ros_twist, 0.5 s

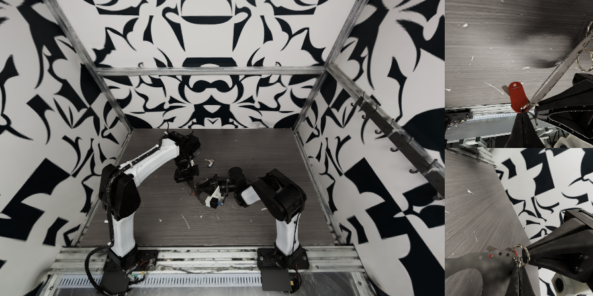R 264 42 114, -2 100 -9, 41 9 91, 2. L 266 74 128, -34 -18 -92, 12 -98 15, 2. Camera -54 -53 802, 63 -1 -78, -1 -100 1

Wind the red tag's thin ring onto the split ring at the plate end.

right_twist: {linear: {x: -0.002, y: 0.000, z: 0.003}, angular: {x: 0.00, y: 0.00, z: 0.00}}
right_gripper: {position: 0.000}
left_twist: {linear: {x: 0.003, y: 0.002, z: 0.005}, angular: {x: 0.00, y: 0.00, z: 0.00}}
left_gripper: {position: 0.000}
